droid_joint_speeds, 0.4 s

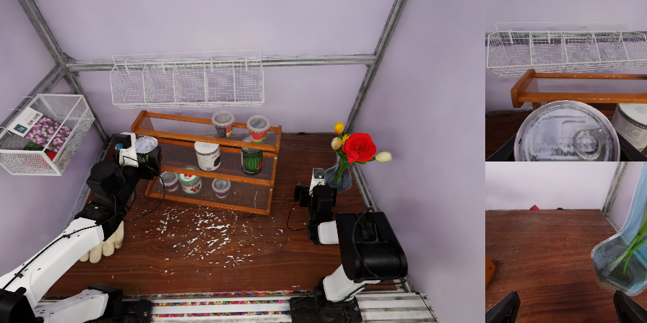R joints 0 88 20 48 10 0, 383 -331 105, 93 -16 -34, -15 -99 7, 92. L joints -15 63 40 21 -5 0, 385 215 313, 98 -18 -6, -18 -98 0, 72. Camera -143 -65 871, 65 -1 -76, -2 -100 0

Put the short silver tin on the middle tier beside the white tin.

[0.00, 0.00, 0.00, 0.00, 0.00, 0.00, 0.00, 0.06, 0.18, -0.16, 0.34, 0.04, 0.00, 0.27]
